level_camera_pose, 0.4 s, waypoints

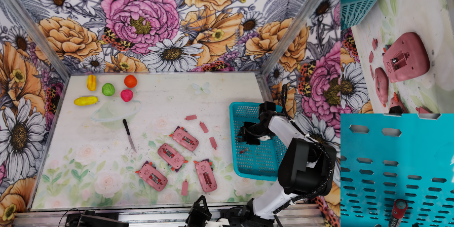R 343 816 312, -26 96 10, -3 9 -100, 27. L 132 767 44, 36 51 78, -24 86 -45, 0. Camera 843, 1 88 48, 100 -1 0
R586704328474596510497509400027 L533692261536551578476586455000

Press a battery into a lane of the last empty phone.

R585707329474596510499510400027
